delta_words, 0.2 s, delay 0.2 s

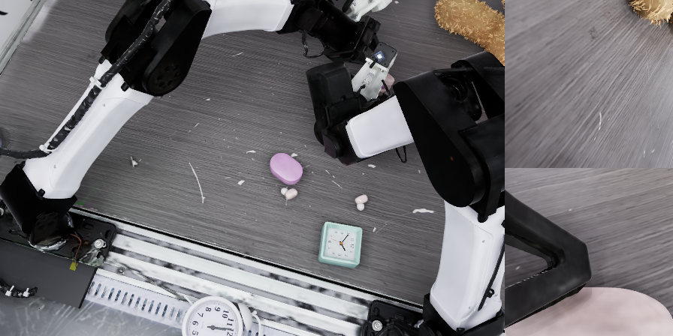R 219 691 462, 51 48 72, 81 1 -58, 56. L 235 661 504, 82 53 -20, 37 -77 -51, 0. Camera 703, 0 92 40, 100 0 0

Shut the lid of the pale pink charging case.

R right 0 close 9 L left 8 down 4 near 17 tipnear 2 cw 1 tipleft 2 open 1
